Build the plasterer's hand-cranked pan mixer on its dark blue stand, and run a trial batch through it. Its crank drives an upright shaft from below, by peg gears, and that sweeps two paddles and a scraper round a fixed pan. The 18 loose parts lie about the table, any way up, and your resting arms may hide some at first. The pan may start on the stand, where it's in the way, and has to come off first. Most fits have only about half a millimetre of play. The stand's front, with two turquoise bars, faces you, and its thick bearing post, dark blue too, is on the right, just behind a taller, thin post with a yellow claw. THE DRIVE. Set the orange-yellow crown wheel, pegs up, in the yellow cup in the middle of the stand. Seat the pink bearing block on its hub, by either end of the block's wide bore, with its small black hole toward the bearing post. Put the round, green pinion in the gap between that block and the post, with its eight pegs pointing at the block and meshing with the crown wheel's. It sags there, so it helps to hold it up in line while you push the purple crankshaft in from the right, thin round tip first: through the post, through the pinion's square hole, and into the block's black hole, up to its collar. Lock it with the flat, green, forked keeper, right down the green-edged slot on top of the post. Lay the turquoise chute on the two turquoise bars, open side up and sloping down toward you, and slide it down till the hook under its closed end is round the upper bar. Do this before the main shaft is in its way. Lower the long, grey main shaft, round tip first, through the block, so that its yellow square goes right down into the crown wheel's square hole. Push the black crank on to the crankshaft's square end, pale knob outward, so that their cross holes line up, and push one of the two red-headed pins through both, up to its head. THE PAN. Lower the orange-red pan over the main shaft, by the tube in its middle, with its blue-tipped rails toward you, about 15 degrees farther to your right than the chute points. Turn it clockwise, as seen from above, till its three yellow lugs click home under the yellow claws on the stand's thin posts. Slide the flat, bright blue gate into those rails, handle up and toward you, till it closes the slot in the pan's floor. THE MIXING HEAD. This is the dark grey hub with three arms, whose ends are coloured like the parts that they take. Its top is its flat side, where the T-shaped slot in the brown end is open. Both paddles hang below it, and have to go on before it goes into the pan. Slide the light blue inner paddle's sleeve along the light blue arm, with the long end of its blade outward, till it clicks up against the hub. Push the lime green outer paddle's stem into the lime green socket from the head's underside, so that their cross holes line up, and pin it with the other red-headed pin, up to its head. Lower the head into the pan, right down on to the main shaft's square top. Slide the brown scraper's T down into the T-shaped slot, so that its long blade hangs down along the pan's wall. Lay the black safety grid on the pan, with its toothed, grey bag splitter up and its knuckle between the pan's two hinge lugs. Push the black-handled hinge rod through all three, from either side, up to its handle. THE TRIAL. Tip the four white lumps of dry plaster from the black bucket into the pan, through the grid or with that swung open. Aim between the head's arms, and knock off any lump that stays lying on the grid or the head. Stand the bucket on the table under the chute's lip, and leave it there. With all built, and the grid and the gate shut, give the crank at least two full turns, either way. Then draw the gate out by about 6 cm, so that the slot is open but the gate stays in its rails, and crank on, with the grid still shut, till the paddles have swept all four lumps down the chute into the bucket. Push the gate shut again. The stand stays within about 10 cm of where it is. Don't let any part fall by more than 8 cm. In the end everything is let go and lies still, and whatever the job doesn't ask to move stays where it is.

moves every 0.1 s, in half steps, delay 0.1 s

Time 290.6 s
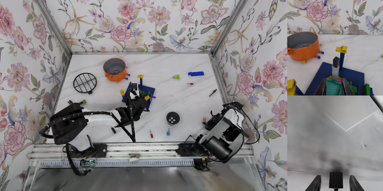C560 R601725329489598514422500437041 L491687372501524597600499499022

R492502503
R494502503
R496502503
R496500503
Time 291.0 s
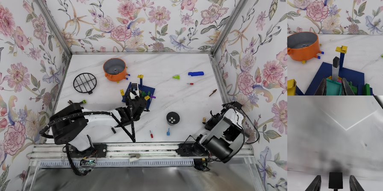C560 R601725330489598514422500437041 L491687372501524597600499499022

hold
hold
hold
R500500500502502500460
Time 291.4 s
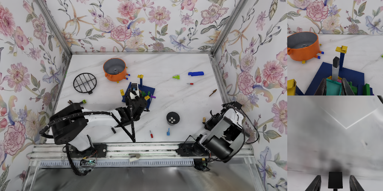C560 R600725330488598514423500437041 L491687372501524597600499499022

R500500500502502500460
R500500500502500500481
R502500500500500500484
R502500500500500500484
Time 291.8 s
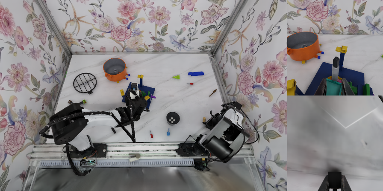C560 R600725330488598515423500437016 L491687372501524597600499499022

R502500500500500500484
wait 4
R500480500 L505482505498500502478
R500462500 L512464513496500503478
R499448510504488497490 L529438533489506511493
R501438522510476497490 L543416551484512518500
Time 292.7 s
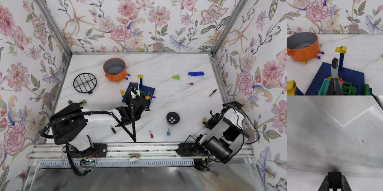C560 R600723330488598514423500437016 L493685372502525597600501498000

R491452536518452496490 L542428575468518532500
R480464547524432495490 L536460590454524548500
R473476558529416492490 L521520596435534561500
R475478568535410489490 L506570590420540569500
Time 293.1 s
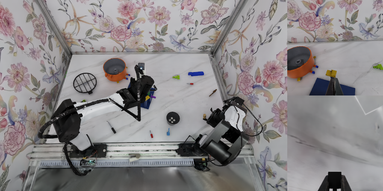C560 R599718335486597519438506422016 L500665387505533594600505493000

R475482574540406485490 L479608569410546564500
R476482580544404482490 L466620551404548555500
R472482580548404480490 L447632523398548540500
R470482581550404479490 L438636506396546526500
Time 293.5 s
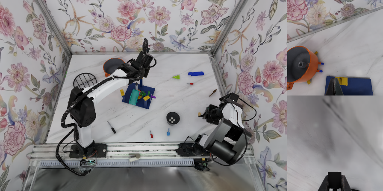C560 R593717342479594525479521405016 L497674404506566575593523472000

R466482579552406479490 L429646479395542512500
R462482578552406479490 L424648462393538500500
R455484574554406479490 L431648438400532491500
R453484573556406479490 L440642427409524484500
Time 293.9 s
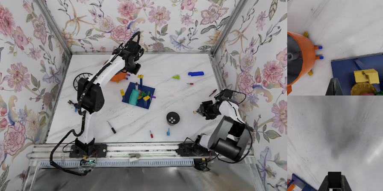C560 R587717349473591532519538409016 L486691409509591541587513452000

R449482569560408480490 L458624415427518483500
R444484566562408480490 L475606419444514485500
R439484560562408480490 L488588427459510491500
R435484557564408479490 L496570442471508494500
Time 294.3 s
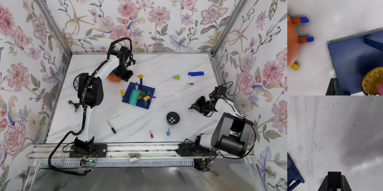C560 R579717358463584538562554442016 L476712400516599503584488447000

R432482553566410479490 L503560463481506494500
R430482550568412481490 L507556477489504495500
R425480544570412483490 L510548485494504497500
R423480542572414482490 L510548487492502497500
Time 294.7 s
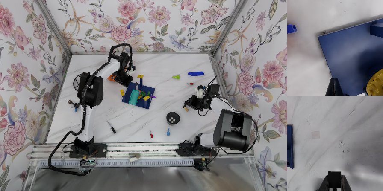C560 R569717363452578541582556489016 L475720395518598496583483446000

R420478537575414484490 L510536487492502497500
R418476533577416486490 L508530485492502497500
R415474529577416488490 L504528481488502500500
R410472524579418490490 L501526480488502500500
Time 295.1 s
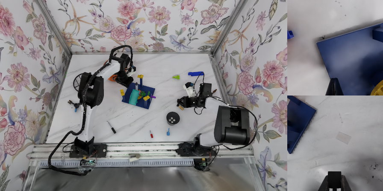C560 R558717366441570540580546538016 L476722396519598498582483445000

R408472518582420491490 L501524480488502500500
R405470513582420493490 L501524480488502500500
R409470510578428496490 L502522482488502500500
R410468508574434498490 L500516482490502501500
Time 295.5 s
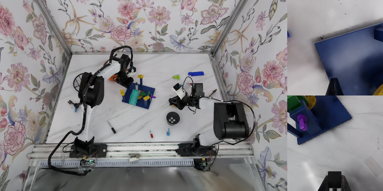C560 R545717367429562535558523578016 L477723396519598497582482446000

R418470509563448502490 L498506486494500501500
R425470510553460505490 L499498492
R437474514537474505490 L499496494
R448476517525484507490 L497496494
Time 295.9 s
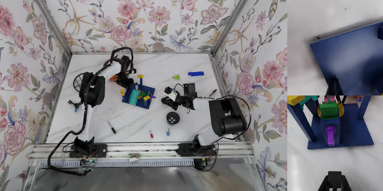C560 R533716367422555530537501593016 L477725395519598494582481446000

R466476519517492506490 L497496496
R481478521515496506490 L497496496
R489476522513500504490 L497496494
R490478519511500505490 L499496496
